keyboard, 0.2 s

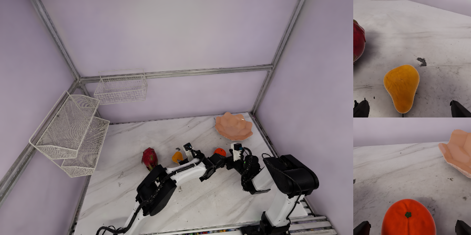R 251 797 479, -45 27 85, 89 19 41, 91. L 25 770 442, -47 51 72, 84 1 54, 86. Camera 869, -2 72 70, 100 3 0

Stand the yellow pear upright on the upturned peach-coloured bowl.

R> d3 r13 e1 l5 L> x1
